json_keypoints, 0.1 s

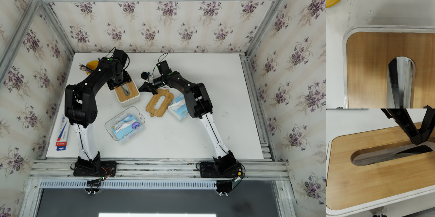R 437 108 43, -20 91 -35, 98 20 -4, 0. L 442 218 91, 26 12 -96, 47 -88 2, 70. Camera -160 -32 965, 46 1 -89, 1 -100 -1
{"right": {"points": [461.2, -1.7, 85.0, 427.1, 105.9, 43.1, 446.6, 110.0, 42.3]}, "left": {"points": [410.3, 203.9, 205.8, 462.9, 178.6, 91.7, 420.4, 258.0, 90.0]}}

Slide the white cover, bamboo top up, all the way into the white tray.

{"right": {"points": [461.2, -2.3, 87.8, 428.1, 105.7, 46.2, 447.7, 109.7, 45.5]}, "left": {"points": [409.1, 194.4, 212.0, 457.1, 170.9, 95.3, 413.6, 250.5, 96.7]}}
